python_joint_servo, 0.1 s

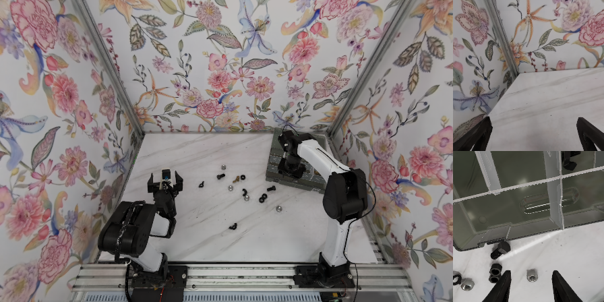R joints 15 115 98 -73 5 42, 371 -221 106, 1 -8 -100, -46 -89 7, 44. L joints -7 91 11 77 -23 12, 361 329 143, 96 29 -5, 27 -94 -23, 95. Camera -126 57 890, 64 0 -77, 0 -100 0
right.servo_j([0.265, 2.004, 1.705, -1.277, 0.085, 0.725])
right.gripper.move(0.044)
left.servo_j([-0.117, 1.596, 0.199, 1.345, -0.402, 0.209])
left.gripper.move(0.095)

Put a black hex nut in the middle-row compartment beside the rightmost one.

right.servo_j([0.486, 1.939, 1.529, -1.093, 0.171, 1.212])
